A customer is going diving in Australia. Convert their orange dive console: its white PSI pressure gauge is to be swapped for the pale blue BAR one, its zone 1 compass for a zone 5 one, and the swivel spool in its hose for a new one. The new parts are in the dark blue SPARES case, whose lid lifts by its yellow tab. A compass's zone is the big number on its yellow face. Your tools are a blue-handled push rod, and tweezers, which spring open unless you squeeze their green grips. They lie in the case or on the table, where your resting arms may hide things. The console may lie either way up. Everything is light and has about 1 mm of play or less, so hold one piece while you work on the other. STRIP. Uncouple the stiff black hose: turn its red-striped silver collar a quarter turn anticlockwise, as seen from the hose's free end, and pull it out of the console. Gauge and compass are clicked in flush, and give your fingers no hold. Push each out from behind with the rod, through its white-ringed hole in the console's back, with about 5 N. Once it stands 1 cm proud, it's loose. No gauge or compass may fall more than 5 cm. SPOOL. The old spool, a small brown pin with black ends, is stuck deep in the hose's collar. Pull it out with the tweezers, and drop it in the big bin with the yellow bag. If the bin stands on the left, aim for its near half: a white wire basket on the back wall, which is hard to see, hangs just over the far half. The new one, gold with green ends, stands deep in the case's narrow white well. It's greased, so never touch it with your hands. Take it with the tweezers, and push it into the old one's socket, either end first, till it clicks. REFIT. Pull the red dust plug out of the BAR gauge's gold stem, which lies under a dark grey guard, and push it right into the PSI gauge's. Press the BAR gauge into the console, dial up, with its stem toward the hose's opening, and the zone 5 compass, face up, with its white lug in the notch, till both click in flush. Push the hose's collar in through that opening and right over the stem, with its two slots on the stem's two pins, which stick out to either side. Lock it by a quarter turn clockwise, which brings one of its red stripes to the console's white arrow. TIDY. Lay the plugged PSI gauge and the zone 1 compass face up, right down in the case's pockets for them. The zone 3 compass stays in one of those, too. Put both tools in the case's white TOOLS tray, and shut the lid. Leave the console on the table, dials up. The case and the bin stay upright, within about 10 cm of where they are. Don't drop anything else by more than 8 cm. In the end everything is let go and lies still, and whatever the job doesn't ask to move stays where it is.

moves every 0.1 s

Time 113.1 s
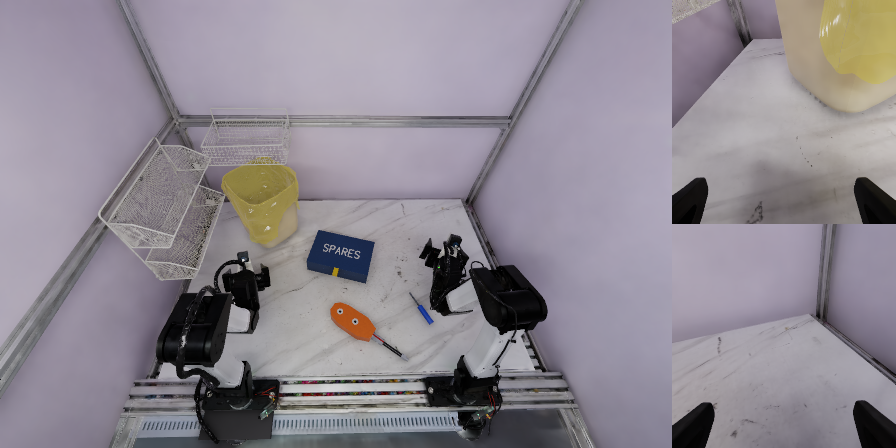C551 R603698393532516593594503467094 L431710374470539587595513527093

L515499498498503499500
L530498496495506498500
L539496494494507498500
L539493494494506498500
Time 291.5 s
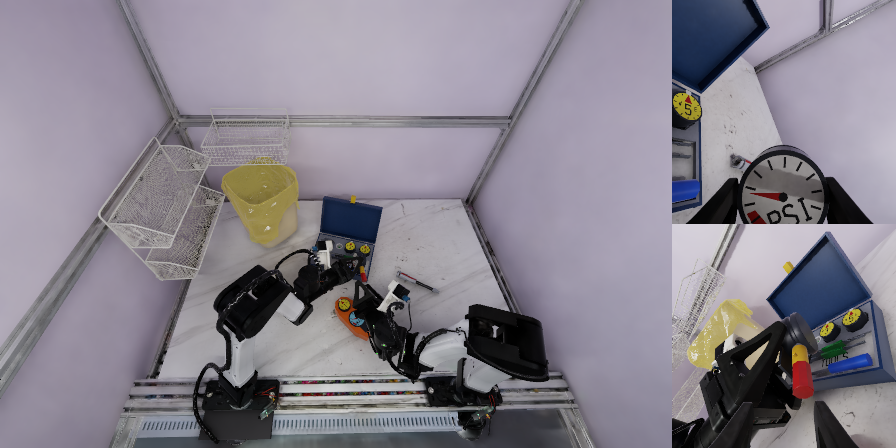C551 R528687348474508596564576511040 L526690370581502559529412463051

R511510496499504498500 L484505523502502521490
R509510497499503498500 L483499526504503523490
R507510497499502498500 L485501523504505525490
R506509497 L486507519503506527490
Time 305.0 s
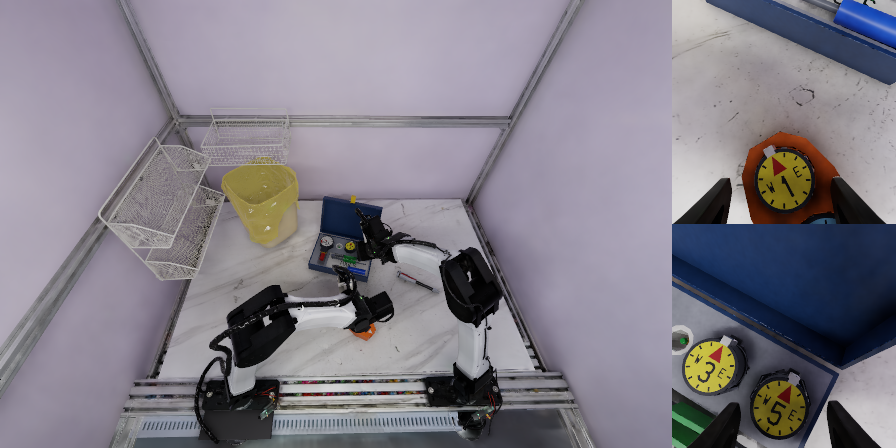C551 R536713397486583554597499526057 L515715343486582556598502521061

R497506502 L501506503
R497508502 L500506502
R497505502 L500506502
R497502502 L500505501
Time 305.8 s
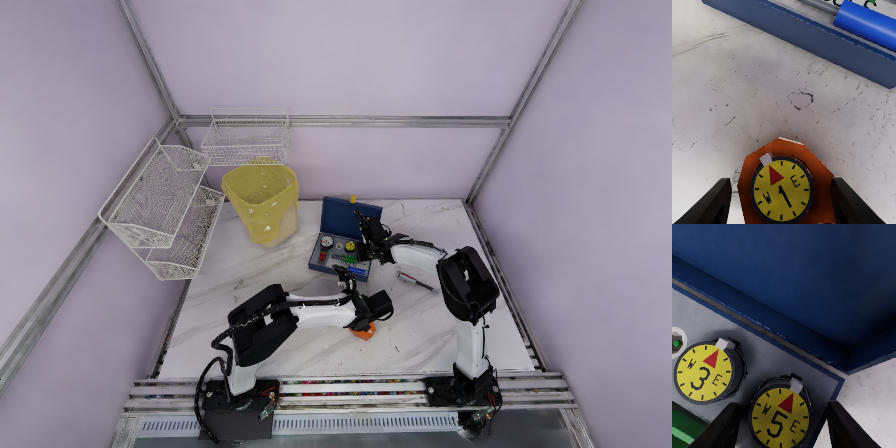C551 R536715397486583554597499526057 L515716344487582556598502521061

L500503498
L500503498
L500503498
L500503498
L500502498
L500502498
L500502498
L500502498
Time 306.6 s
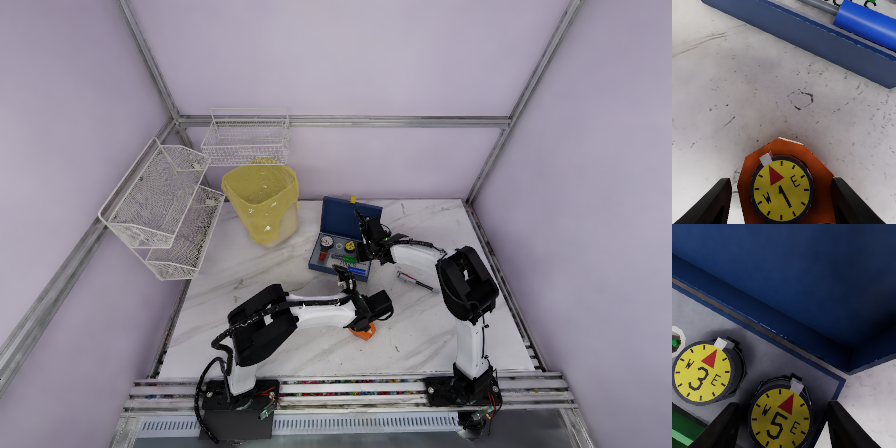C551 R536715397486583554597499526057 L515716344487582556598501521061

R499499500499500500460 L500502498499500500460
R499499500499500500460 L500502498499500500460
R499499500499500500461 L498501498499500501460
R500499501499500500462 L498502498499500501462
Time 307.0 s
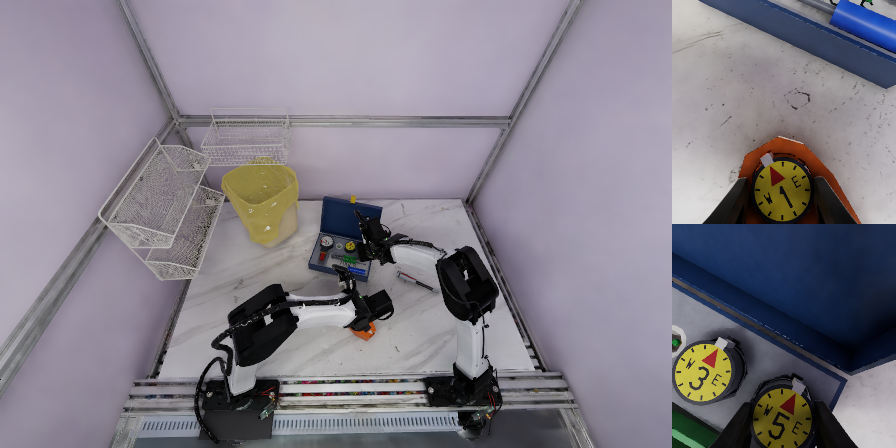C551 R535715397486583554597499526039 L515716344488582556598500521039

R500499501499500500462 L499501498499500501462
R500499500500500500462 L499501498499500501462
L499501498
L499501499
L499501499
L499501499
L499501499
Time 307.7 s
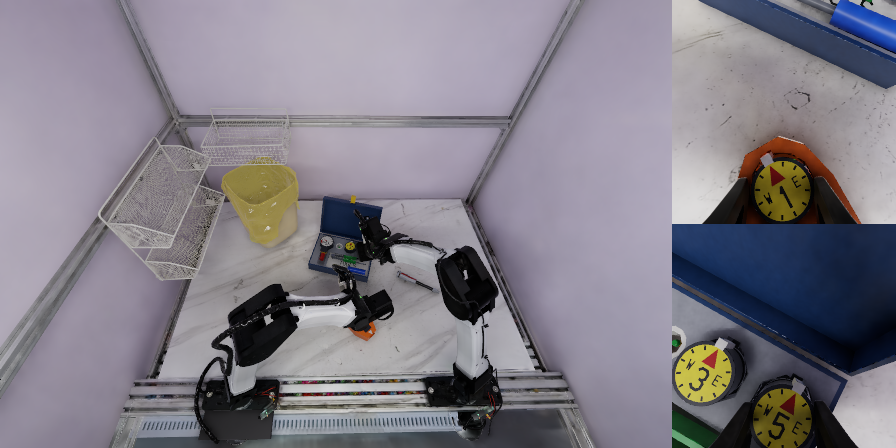C551 R535715397486584553597499526039 L515716344488582556598500521039

L498501499
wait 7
R500494500 L499495499501500499490
R500488500502500501490 L499489499
R500482500503500502490 L499483499502500497490
R500476500504500502490 L499478499503501496490
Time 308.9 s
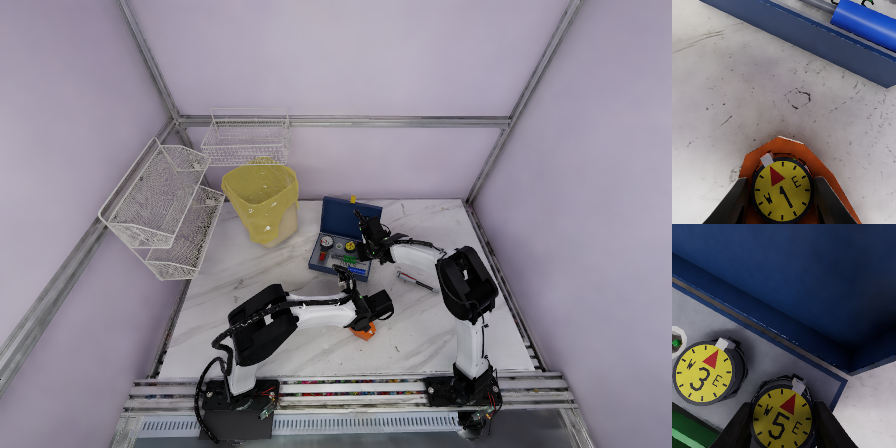C551 R535715397486583553597499526039 L515716344488583555598501521039

R500464500506500503490 L500466500505501494490
R500455500507500504490 L501454502508501491490
R501444501509500504490 L504436506512502488490
R501437501511500505490 L508421510516502484490
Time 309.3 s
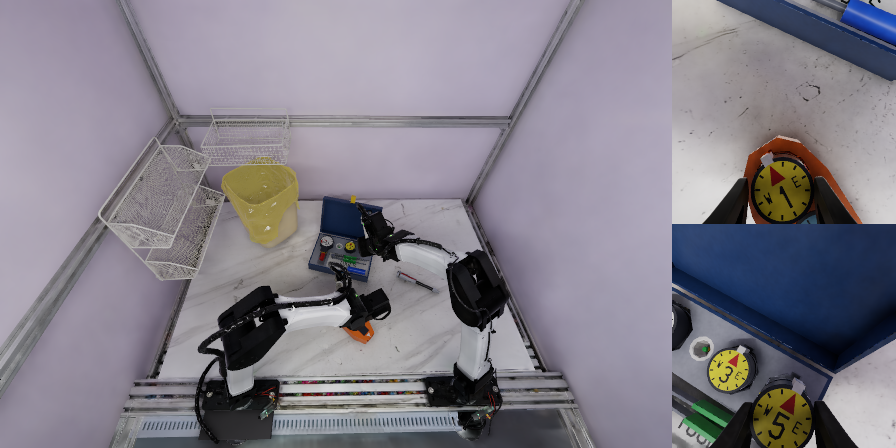C551 R535705397483580558596501526039 L513711342489584553598500520039

R508442493511496504490 L502422520517506484490
R515448487510492504490 L496429529517509485490
R524467476507487502490 L487446537515514489490
R529484473505484501490 L481461544514516492490
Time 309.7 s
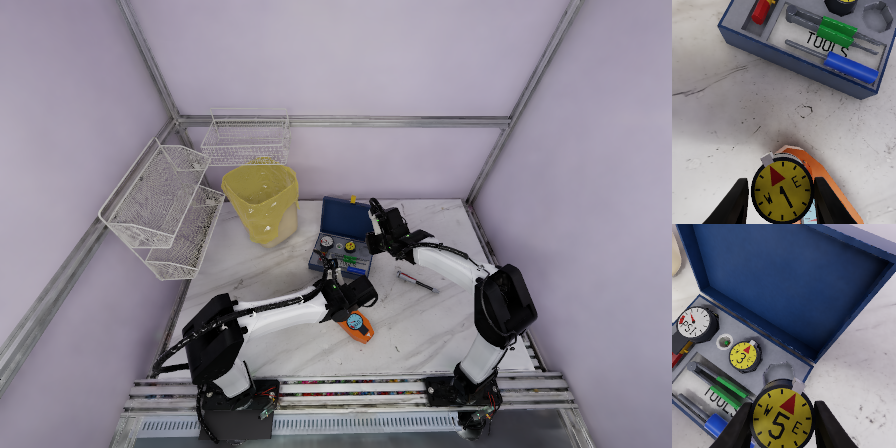C551 R541692392477575562594502533039 L506700345499583556599494511039

R527495473504482500490 L485469544514518493490
R522497472504479500490 L491469546515521493490
R518494471505477501490 L495465549516523492490
R513491475506479501490 L500461548517521491490
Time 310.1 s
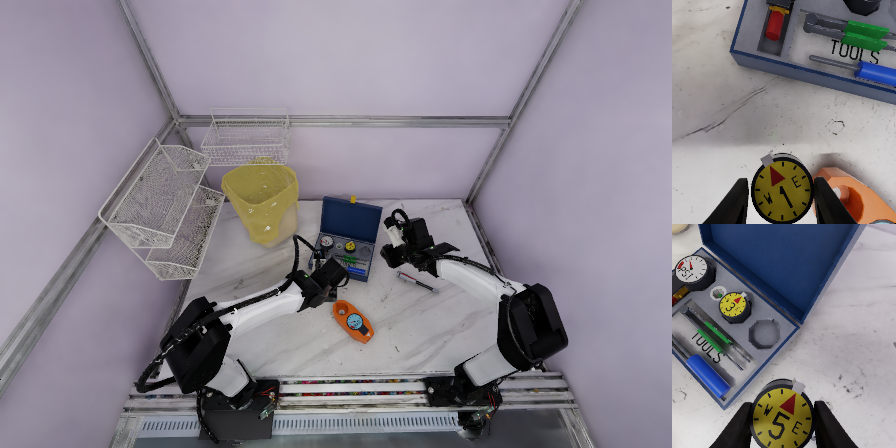C551 R552694382468576556588501548039 L496703354506585552600496495039

R506491471506477501490 L506459552518523491490
R500494467505475501490 L512460555519525492490
R488499461504473501490 L523461559519526493490
R480501458503473500490 L534463562520526494490
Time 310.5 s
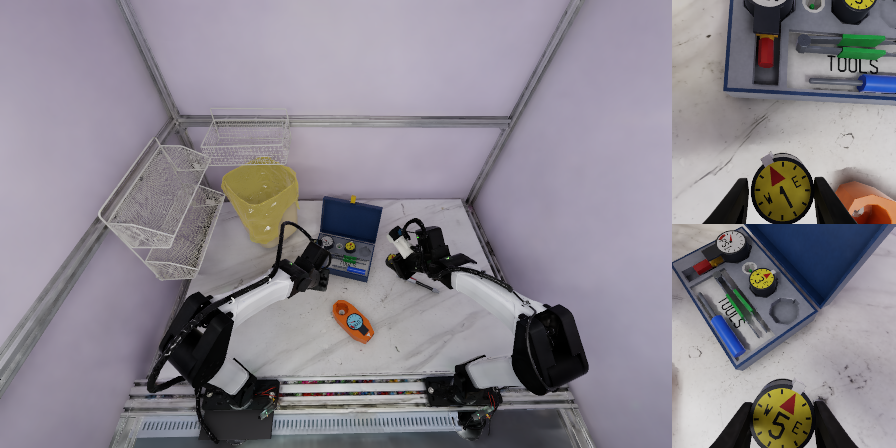C551 R553694372457574551576499565039 L494705363519587546596493474039

R481500470502480500490 L535458552520520493490
R485499480501487501490 L528453542522513492490
R479499481501488501490 L531451542522511492490
R470501476500487501490 L539453549521511493490
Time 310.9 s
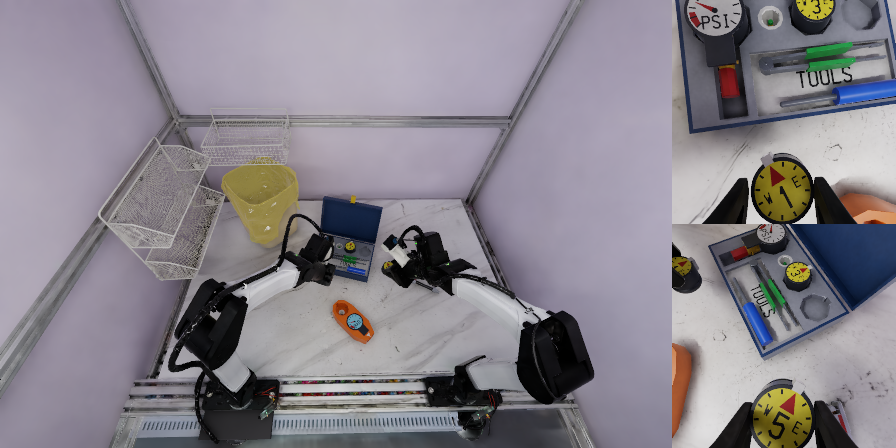C551 R548695365451574545566498575039 L500706369527586543591493458039

R473499479500489501490 L536454548520508493490
R474499479501489501490 L537456546520508493490
R472500479501489501490 L539456544520509493490
R464501475501487501490 L547456548520511493490
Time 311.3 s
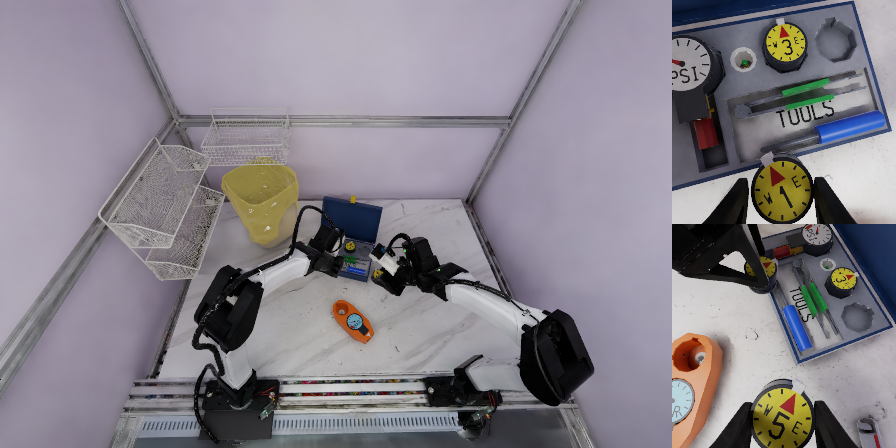C551 R539696358446575538555498583039 L508706377531585542586493450039

R459500474502486501490 L552457548519512494490
R471500484502491501490 L542457540518509494490
R471503486501492500490 L541458539517509494490
R469505486501492499490 L541460539516510494490
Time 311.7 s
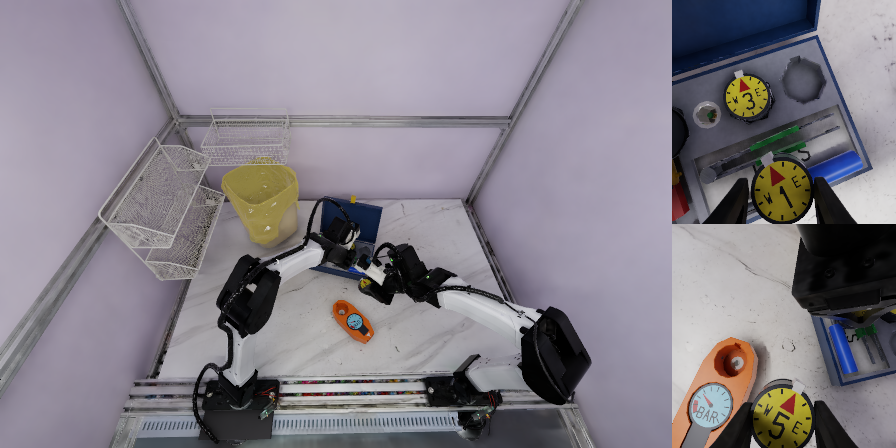C551 R529697351441575531544497590039 L519707384536585539580494440039

R463505482501490499490 L546461543517511494490
R472500490502494500490 L537461535516508494490
R476500497502496500490 L531467530515507495490
R479502502501498500490 L527470528514506495490
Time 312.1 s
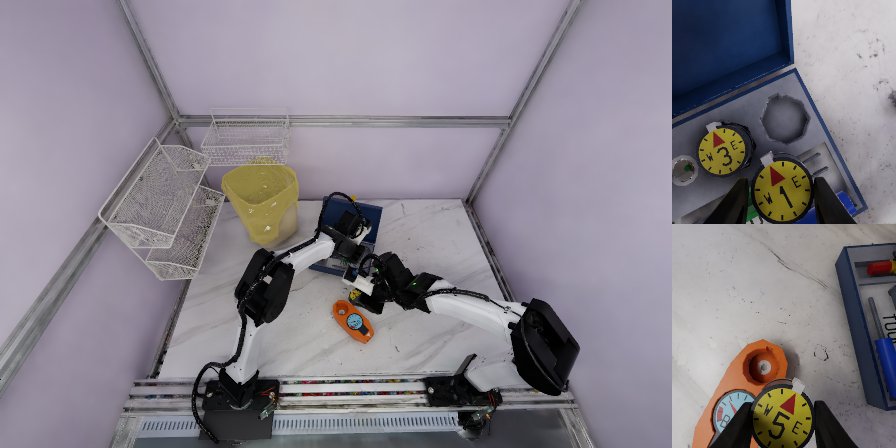C551 R522701344441577524534498594039 L527708389539585536574494433039

R477505501501497500490 L528474530514505495490
R483502501 L523474525513503495490
R488502504501500500490 L517479519512502496490
R490501507501501500490 L514483515510501497490
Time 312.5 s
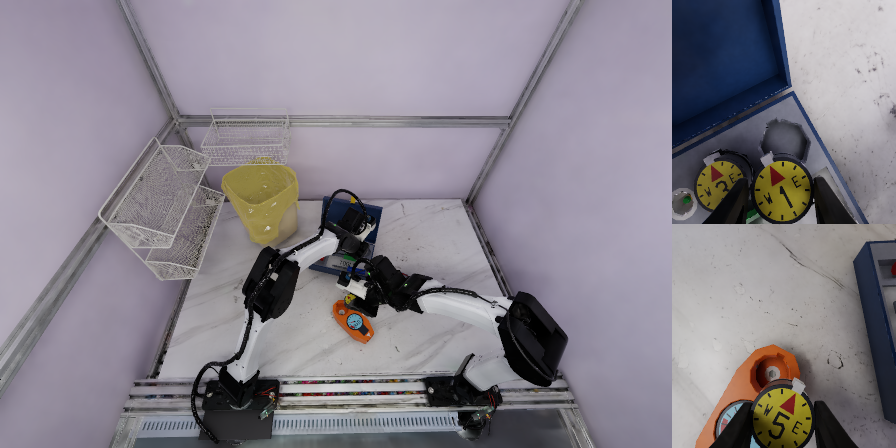C551 R519705343443579520531498595039 L531708393541584537572496430039

R491504507 L513486514509501497490
R492504506500501500490 L513488514509500497490
R492502506 L512486515510500496490
R492502505500501500490 L511487516510500497490
